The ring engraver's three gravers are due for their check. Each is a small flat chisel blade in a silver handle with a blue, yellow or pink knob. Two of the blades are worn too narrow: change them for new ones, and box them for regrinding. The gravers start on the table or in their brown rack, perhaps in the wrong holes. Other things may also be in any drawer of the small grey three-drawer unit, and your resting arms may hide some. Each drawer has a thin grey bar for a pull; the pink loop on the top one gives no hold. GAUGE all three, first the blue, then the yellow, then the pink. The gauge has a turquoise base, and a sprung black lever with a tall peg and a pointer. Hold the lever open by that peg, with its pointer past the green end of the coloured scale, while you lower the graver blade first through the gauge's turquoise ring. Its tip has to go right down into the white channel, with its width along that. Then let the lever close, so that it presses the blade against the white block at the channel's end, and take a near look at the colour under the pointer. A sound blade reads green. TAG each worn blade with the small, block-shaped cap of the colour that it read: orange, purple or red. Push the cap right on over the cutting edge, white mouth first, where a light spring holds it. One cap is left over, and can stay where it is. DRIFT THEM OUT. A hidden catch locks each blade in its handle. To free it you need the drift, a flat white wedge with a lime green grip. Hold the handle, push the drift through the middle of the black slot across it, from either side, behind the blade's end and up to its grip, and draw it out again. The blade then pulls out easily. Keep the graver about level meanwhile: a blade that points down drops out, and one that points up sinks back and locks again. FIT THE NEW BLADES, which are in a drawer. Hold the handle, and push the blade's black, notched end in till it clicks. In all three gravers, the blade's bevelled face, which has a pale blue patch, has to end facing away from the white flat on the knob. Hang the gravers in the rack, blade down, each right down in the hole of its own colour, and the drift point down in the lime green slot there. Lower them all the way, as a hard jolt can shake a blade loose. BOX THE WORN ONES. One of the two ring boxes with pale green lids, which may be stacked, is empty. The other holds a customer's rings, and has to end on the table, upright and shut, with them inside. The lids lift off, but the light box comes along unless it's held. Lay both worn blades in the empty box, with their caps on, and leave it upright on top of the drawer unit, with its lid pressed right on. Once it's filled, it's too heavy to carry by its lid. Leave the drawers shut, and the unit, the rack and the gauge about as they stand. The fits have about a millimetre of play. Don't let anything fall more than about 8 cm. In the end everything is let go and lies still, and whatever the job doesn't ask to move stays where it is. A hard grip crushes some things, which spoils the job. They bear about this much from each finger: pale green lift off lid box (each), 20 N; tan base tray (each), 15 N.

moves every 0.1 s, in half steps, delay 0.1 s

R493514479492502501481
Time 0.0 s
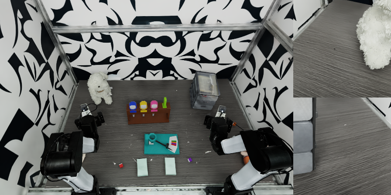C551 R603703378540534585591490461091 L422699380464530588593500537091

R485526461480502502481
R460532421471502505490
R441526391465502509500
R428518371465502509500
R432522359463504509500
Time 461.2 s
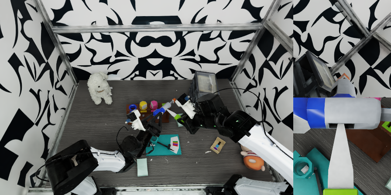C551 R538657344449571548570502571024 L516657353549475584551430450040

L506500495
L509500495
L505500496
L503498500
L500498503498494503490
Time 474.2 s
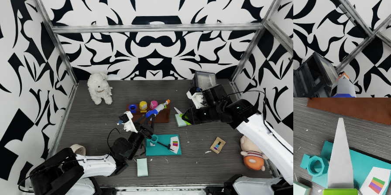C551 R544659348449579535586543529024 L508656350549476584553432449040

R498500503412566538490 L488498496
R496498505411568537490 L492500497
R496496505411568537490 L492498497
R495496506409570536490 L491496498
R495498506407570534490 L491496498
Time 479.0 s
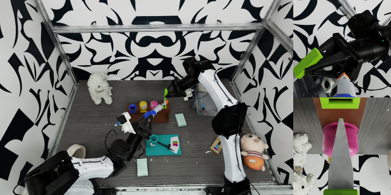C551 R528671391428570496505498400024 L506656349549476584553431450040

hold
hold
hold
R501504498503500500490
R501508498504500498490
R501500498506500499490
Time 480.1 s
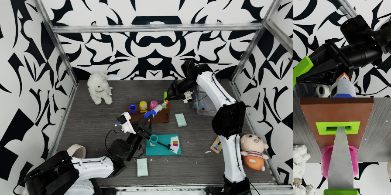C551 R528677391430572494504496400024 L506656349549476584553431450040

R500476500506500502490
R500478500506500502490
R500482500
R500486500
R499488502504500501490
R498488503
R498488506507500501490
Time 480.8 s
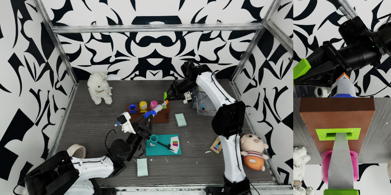C551 R528679391431572494504496400024 L506656349549476584553431450040

R498494506507500501490
R496498505507500501490
R496504502506500499490
R497500500507500501490
R498496503507500501490
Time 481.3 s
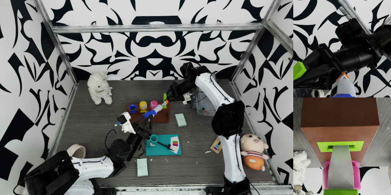C551 R528682392431572494504495400024 L506656349549476584553431450040

R500486503509500502490
R499480504510500503490
R500486503509500502490
R500482500509500502490
R500480503510500503490
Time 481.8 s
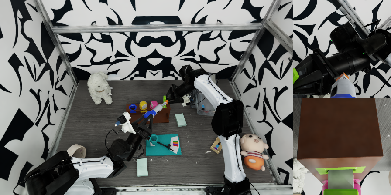C551 R528686392432573493504495400024 L506656349549476584553431450040

R502480501510500503490
R500476503510500503490
R500478503510500503490
R500478503510500503490
R502478501508500503490
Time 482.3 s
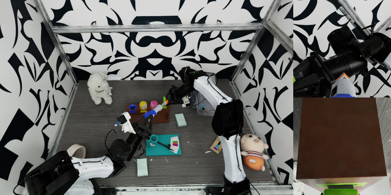C551 R528689392432573494504495400024 L506656349549476584553431450040

R500480503508500503490
R500486503508500503490
R502486501508500503490
R503490502508500503490
R503494502505500504490
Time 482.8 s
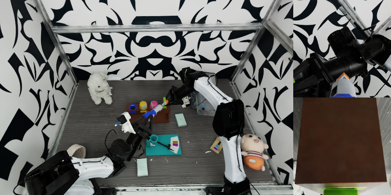C551 R528689392432573495504497400024 L506656349549476584553431450040

R503496502505500504490
R500500500500500500490
hold
hold
hold
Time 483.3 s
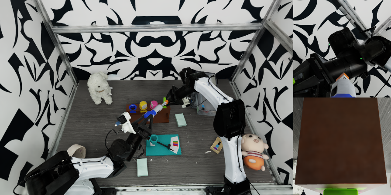C551 R528689392431572495504497400024 L506656349549476584553431450040

R500500500500500500514
hold
hold
R499498502500500500489
R499498502500500500489
R499498502500500500493
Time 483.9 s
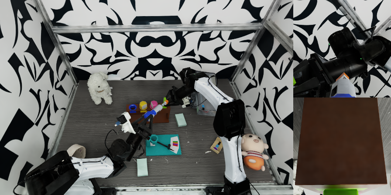C551 R528689392431572495504497400029 L506656349549476584553431450040

hold
hold
hold
hold
hold
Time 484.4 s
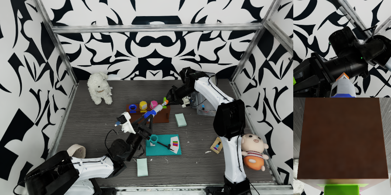C551 R528689392431572496504498400025 L506656349549476584553431450040

R500504500500500500527
R501504498500500500527
R506500495497500500515
R511494493
R521476499500498500500
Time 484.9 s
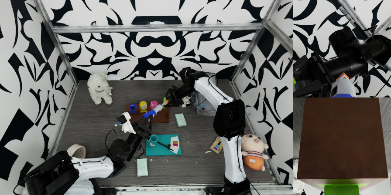C551 R528689392431572495504497400051 L506656349549476584553431450040

R532458505503498500500
R534432509518496504500
R541422506528496504500
R530408488551492506484
R517378475575486508484
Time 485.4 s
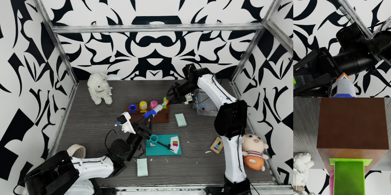C551 R531683393431572498505502400048 L506656349549476584553431450040

R507366462599484513491
R499364469615482516500
R493392459620484515500
R491410463625486516500
R495416461625488519500
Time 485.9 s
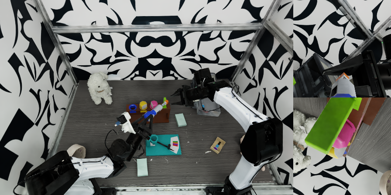C551 R534667378426563524511547413036 L506656349549476584553431450040

R498406460628492521500
R499394456631494523500
R499388449632498526500
R502394446623500527500
R505404445613502527500
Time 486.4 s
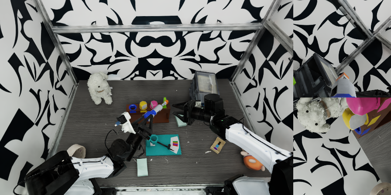C551 R534664363419533548509589455036 L506656349549476584553431450040

R506418456591502523500
R507430465572502518500
R507436478555502515500
R509448482540502511500
R508454486531502509500
